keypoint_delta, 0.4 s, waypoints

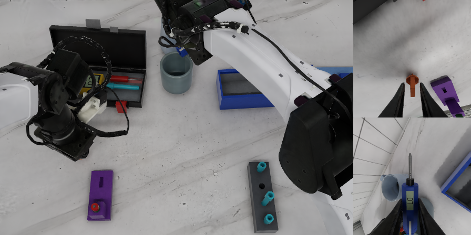R 43 584 509, 14 79 60, 54 44 -71, 28. L -213 671 286, 1 100 0, 87 -1 -49, 29. Camera 703, -1 88 47, 100 1 0

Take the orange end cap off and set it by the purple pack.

R474506480544462522548453535 L500462500495500502503500497
